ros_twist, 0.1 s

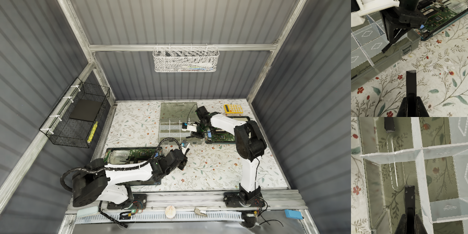R 371 -63 55, 8 45 -89, 99 -12 3, 10. L 213 0 119, 64 -51 -57, -63 -78 0, 10. Camera -133 43 876, 63 0 -78, -1 -100 -1

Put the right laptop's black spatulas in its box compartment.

right_twist: {linear: {x: 0.000, y: 0.000, z: 0.000}, angular: {x: 0.03, y: -0.03, z: 0.02}}
right_gripper: {position: 0.000}
left_twist: {linear: {x: 0.000, y: 0.000, z: 0.000}, angular: {x: 0.00, y: 0.00, z: 0.00}}
left_gripper: {position: 0.000}
